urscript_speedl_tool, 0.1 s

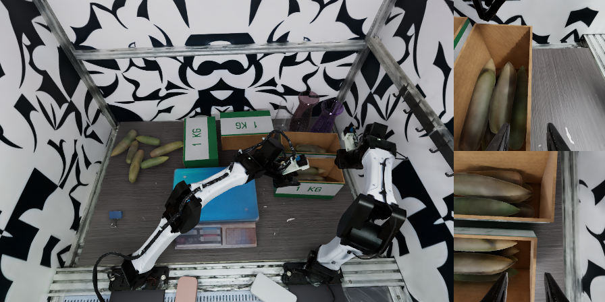R 430 770 482, 1 91 41, 100 0 0, 35. L 250 794 422, 84 55 -3, -2 -2 -100, 35. Camera 959, -1 82 57, 100 1 0

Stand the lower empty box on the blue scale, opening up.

speedl(in_tool([-0.100, -0.159, -0.184, 0.16, 0.19, -0.42]), a=5) # right
rq_move(154) # right
speedl(in_tool([-0.079, -0.092, -0.309, 0.19, 0.39, -1.12]), a=5) # left
rq_move(136) # left
